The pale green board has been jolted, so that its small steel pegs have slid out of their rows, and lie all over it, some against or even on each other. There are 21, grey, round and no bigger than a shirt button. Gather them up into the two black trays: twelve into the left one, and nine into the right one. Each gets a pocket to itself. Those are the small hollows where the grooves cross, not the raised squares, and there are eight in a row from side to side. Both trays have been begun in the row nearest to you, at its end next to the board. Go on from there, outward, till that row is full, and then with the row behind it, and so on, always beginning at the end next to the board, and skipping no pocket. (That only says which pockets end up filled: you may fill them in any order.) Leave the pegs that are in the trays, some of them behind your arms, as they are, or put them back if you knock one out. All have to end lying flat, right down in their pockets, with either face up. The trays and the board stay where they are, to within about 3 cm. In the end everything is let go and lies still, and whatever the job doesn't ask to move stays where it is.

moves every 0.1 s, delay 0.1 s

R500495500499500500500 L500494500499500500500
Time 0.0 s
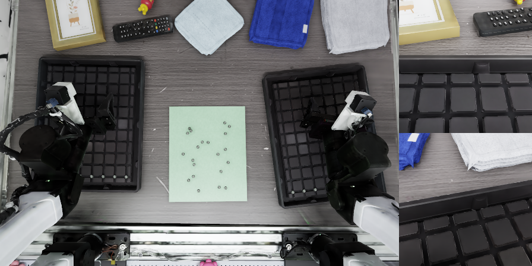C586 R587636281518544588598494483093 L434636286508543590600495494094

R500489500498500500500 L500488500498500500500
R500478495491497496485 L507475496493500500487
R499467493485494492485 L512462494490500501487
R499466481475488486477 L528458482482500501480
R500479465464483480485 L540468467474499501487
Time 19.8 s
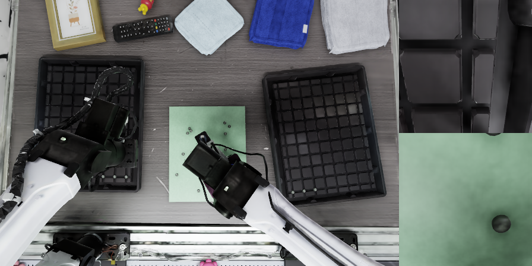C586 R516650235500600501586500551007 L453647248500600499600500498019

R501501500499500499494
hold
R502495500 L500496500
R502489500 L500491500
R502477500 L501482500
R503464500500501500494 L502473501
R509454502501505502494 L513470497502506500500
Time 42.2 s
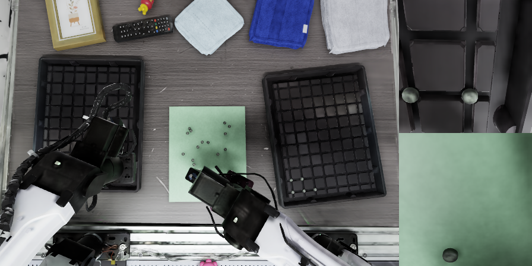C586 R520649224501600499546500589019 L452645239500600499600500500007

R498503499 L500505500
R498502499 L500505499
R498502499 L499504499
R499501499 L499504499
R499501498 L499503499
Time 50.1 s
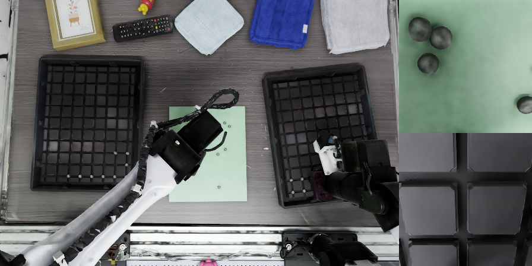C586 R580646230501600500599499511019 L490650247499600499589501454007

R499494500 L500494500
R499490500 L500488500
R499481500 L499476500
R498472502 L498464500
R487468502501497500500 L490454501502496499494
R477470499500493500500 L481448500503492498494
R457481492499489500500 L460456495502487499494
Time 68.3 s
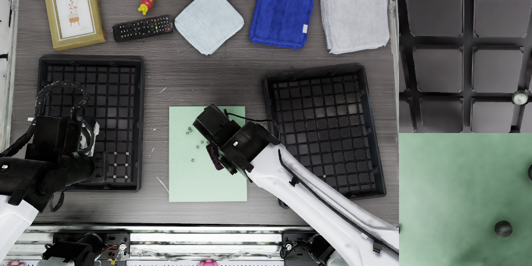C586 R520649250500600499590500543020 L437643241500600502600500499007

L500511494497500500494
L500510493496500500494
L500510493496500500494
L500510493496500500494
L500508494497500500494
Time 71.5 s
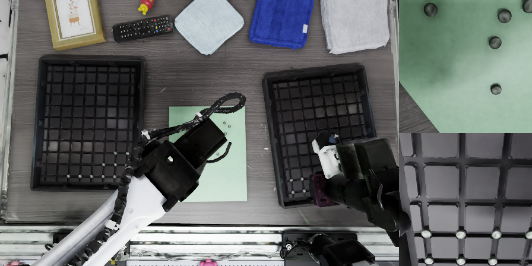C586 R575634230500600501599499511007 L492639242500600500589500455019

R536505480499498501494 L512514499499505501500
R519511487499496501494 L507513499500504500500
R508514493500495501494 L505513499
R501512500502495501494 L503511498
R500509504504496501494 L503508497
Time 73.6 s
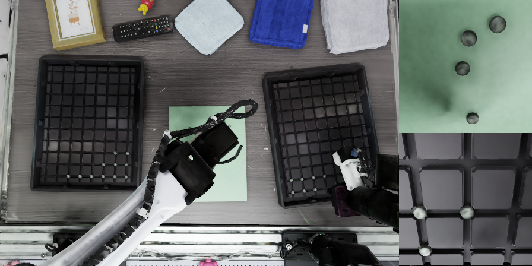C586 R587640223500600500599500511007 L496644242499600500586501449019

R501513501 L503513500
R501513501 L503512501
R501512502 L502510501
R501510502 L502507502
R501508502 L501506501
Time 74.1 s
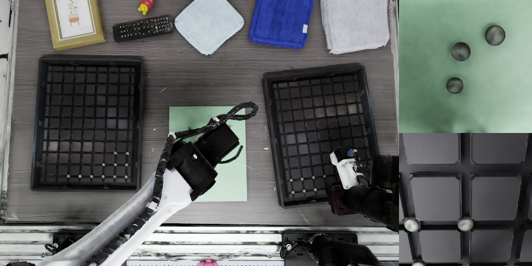C586 R588644223500600501599500510007 L497648242499600500586501449019

R501506501 L501505501
R500506500 L500505500
R500506499 L500504500
R500506499 L500503500
R500505499 L500503500
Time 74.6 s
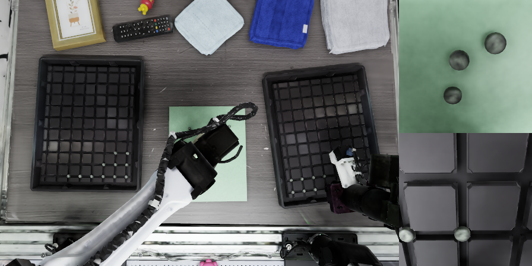C586 R588645224500600502599499510007 L497650242499600500586501449019

R500504499 L499502500
R500504498 L499502500
R500504498
R500503498
hold
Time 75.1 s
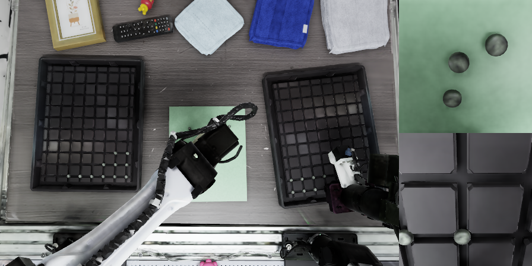C586 R588646224500600501599500510007 L497650242499600500586501449019

hold
hold
R499500500500500500514 L500500500500500500480
R499500500500500500514 L500500500500500500480
R500500500500500500511 L500500500500500500493
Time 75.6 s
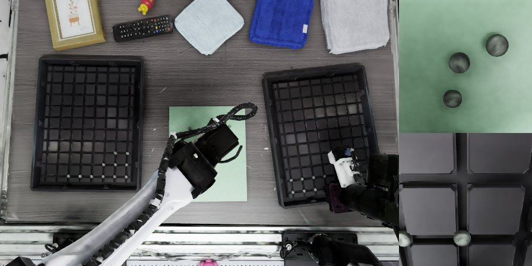C586 R588646224500600500599500510014 L497650242499600500586501449007

L500500500500500500494
L500500500500500500494
hold
R500495500 L500494500
R500490500 L500488500
R499481500 L499476500
R498472502 L498464501500499500494
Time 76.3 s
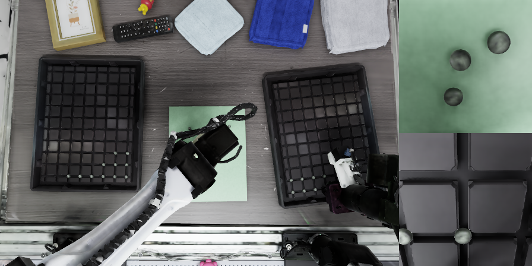C586 R588646223500600499599500510019 L496650242498600499586501449007

R488469506501498500500 L489455502501495499494
R478472507500496500500 L478449501502492498494
R458481509499494500500 L453455498501488498494
R446489512499495500500 L434464497501485499494
R434494517499496500500 L415479493500483500494
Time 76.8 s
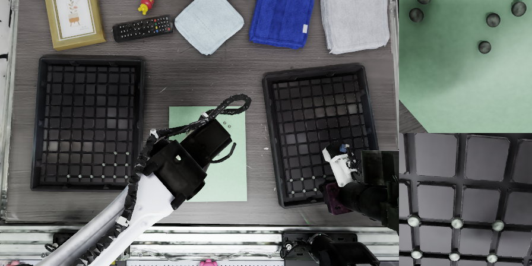C586 R579637227500600501598500521019 L489638242499600500590500456007

R428495523500498500500 L410488492500484501494
R423494530503500500500 L409491493501486500494
R420494533504500501500 L411491495502488499494
R419494532504500502500 L416491496502489499494
R419495531504499502500 L422492495502491500494
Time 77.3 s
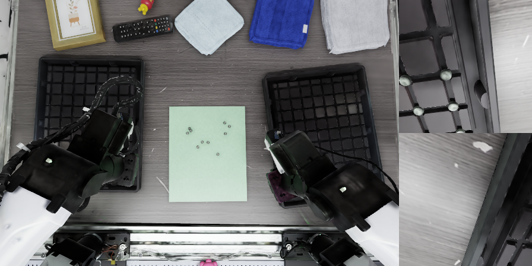C586 R549638235502600497593499536019 L452635241499600498599500485007

R423495528504498502500 L440497495501493500494
R428496525503497501500 L455502494501495500494
R445500520502496500500 L475507496501499500494
R460504514501496499500 L488510499502501500494
R481510506500497498500 L495509503503502500494
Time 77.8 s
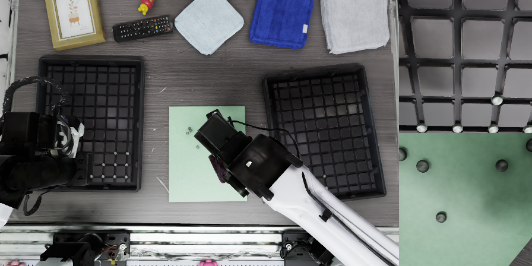C586 R519638246499600500590501544019 L431637238500600496600500500007

R491513503 L497508505504502501494
R496512502 L497504505503501501494
R496511503 L498501504503501501494
R497508502 L498498504
R499506501 L498498503
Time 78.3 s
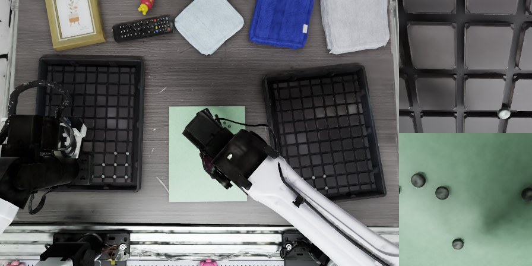C586 R516642247500600500589500545019 L430640239500600497600500500007

R499505500 L498497502
R500504500 L498497502
R500504500 L498497502
R500504499 L498497502
R500503499 L499498502
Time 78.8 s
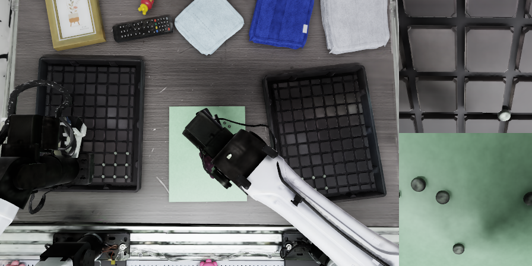C586 R516643247500600500589500545019 L430641239500600498600500499007

R500502500 L499498502
L499498501
L500498501
hold
hold
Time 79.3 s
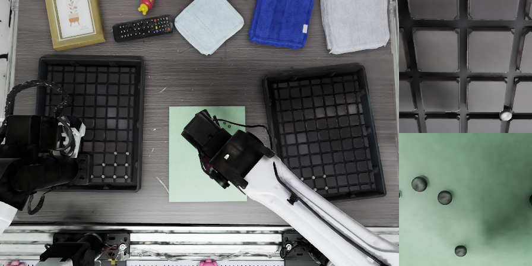C586 R515644246500600499589500546019 L430640239499600499600501499007

hold
R499503501 L500504501
R498507501 L499508501
R497510501 L498511501
R497512501 L498515500
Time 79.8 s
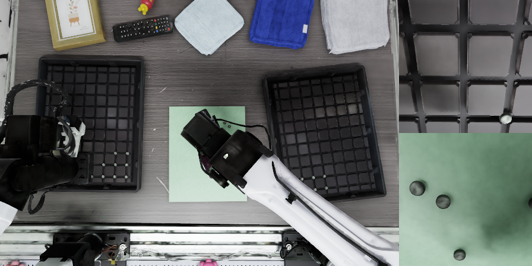C586 R515645247501600500589499546019 L430640240499600500600501499007

R498512500 L498515500
R498510500 L499514500
R498508500 L499512500
R498506500 L500510500
R499505500 L500509499
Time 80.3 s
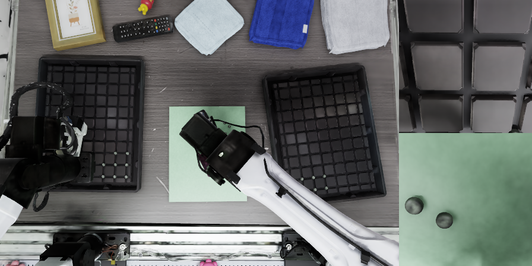C586 R514648247501600500589499546019 L429644240499600501600501499007

R500504499 L500509498
R500504499 L500508497
R501504499 L500508497
R501503499 L500507497
R501502499 L500506497
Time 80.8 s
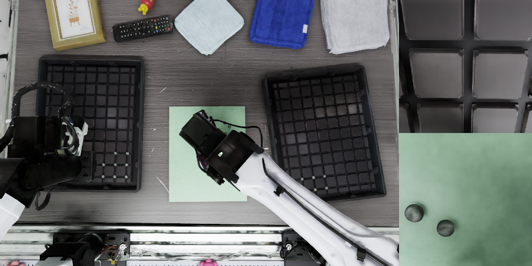C586 R514649247500600500589500546019 L429645241499600501600501499007

R501502499 L500506496
R501502499 L500506496
R501501499 L500505496
L500503498
hold
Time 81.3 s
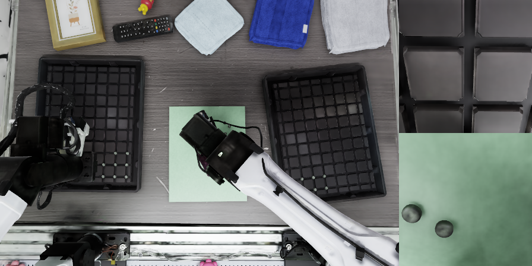C586 R514650247501600500589499546019 L429646240499600499600501499007

hold
hold
R500500499500500500480 L500500500500500499514
R500500499500500500480 L500500500500500499514
R500500500500500500493 L500500500500500499511
R500500500500500500494
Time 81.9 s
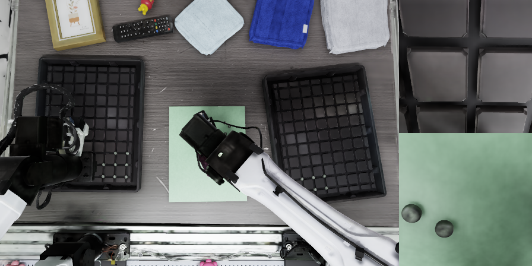C586 R514650247501600500589499546007 L429646240499600499600501499019

R500500500500500501494
hold
R500494500 L501495500
R500488500 L501491500
R501476499 L502482500
R502464499 L503474502
R513453497500502501494 L512470505502503500500
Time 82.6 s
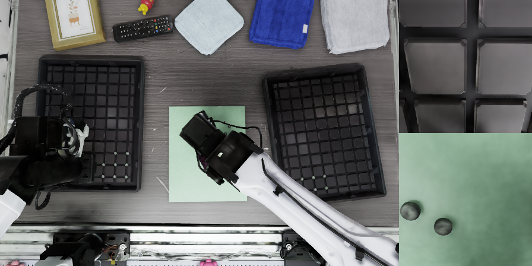C586 R515649247502600499589499546007 L429645239500600497600500499019

R521446496502505502494 L522471506502506500500
R544451490502507503494 L541479506501510500500
R563463485501510502494 L555486508500510500500
R583479479499511500494 L567491510500510500500
R587487477499510500494 L572495513500508500500
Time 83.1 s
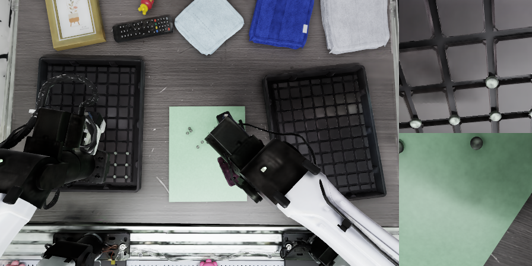C586 R529636243501600500593499538007 L442638242499600499599500484019

R587490477500508501494 L575495514500506500500
R585491477501506502494 L576495516501505500500
R584491478501505502494 L577494516502506500500
R583493477501503501494 L577495514501506500500
R579494477500502501494 L572495512501507500500
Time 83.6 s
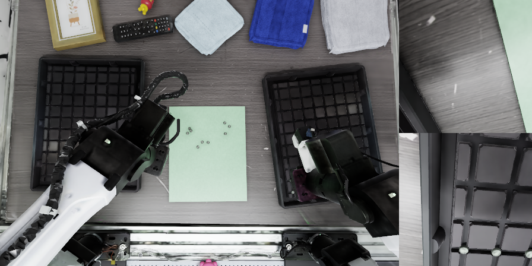C586 R567634233501600500598499518007 L474639247499600499594501466019

R574495476500500501494 L567495511500507500500
R556499480500498501494 L551499507500507501500
R541504484500496501494 L538502504499508501500
R520510491500493502494 L520508499499505502500
R509514497501493501494 L510512498499504501500
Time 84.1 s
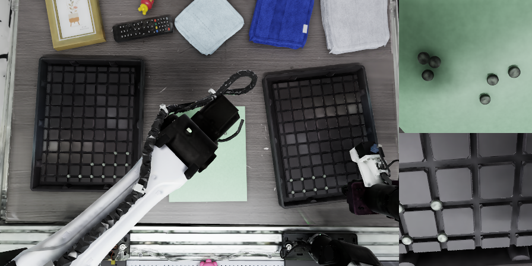C586 R593635224501600498600499504007 L497640252500600500589500455019

R502513502502494501494 L505511498
R501510505503495501494 L504510499
R501504506504497501494 L504508498
R501500506504498500494 L503506498
R500498505503498500494 L503504498
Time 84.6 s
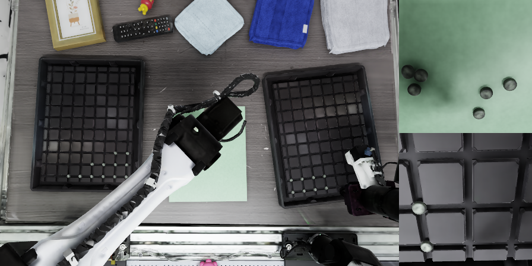C586 R595640223501600498600500509007 L498643252499600500588500453019

R500498504503498501494 L503503498
R500498503 L503503498
R499498502 L502503497
R499498502 L502502498
R499498502 L502501498
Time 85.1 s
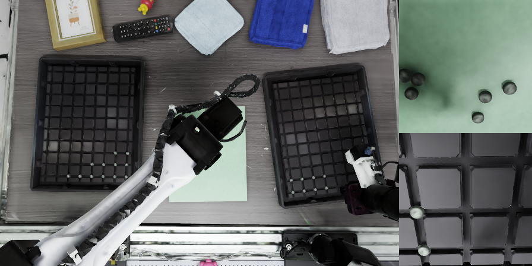C586 R595640224501600499600499510007 L499644252499600500588501453019

R499498502
R499498501
R499498501
hold
hold
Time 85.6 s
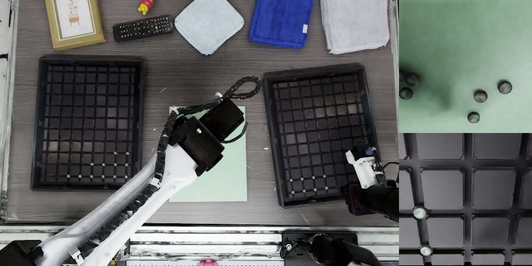C586 R595640224500600501599500511007 L499644251499600499588501452019

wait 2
R500504500 L501504500
R501507501 L502508501
R501511501 L503511500
R502514501 L503513500
R501515500 L503511500
R502513501 L504509501
